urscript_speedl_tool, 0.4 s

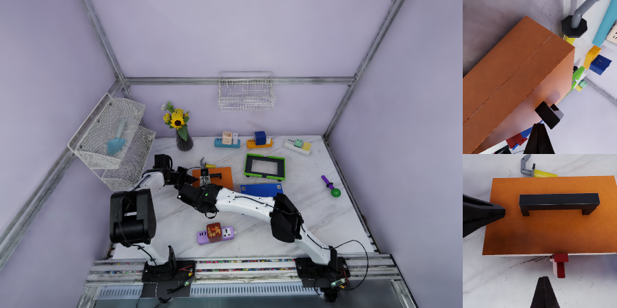R -107 766 415, -7 74 67, 99 0 11, 0. L -173 775 492, 66 64 39, 21 -66 72, 0. Camera 874, 0 77 64, 100 0 0

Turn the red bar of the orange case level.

speedl(in_tool([-0.018, 0.006, 0.043, 0.00, 0.00, 0.00]), a=5) # right
rq_move(255) # right
speedl(in_tool([0.018, -0.039, 0.024, 0.07, 0.04, -0.04]), a=5) # left
rq_move(255) # left
